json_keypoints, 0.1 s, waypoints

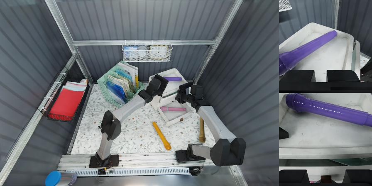R 366 -262 202, 78 31 -54, 36 -93 -1, 17. L 414 -147 254, 64 -69 -34, -74 -68 -2, 0. Camera -107 54 899, 62 -3 -79, -6 -100 -1
{"right": {"points": [271.9, -299.0, 267.7, 359.0, -245.0, 202.5, 372.4, -279.6, 202.3]}, "left": {"points": [337.0, -64.8, 294.7, 406.5, -154.1, 253.4, 421.2, -140.5, 253.7]}}

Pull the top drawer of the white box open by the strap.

{"right": {"points": [218.7, -324.0, 295.3, 294.3, -282.6, 211.2, 301.8, -301.2, 211.2]}, "left": {"points": [335.9, -63.5, 272.7, 403.2, -150.6, 223.8, 417.9, -137.0, 223.8]}}
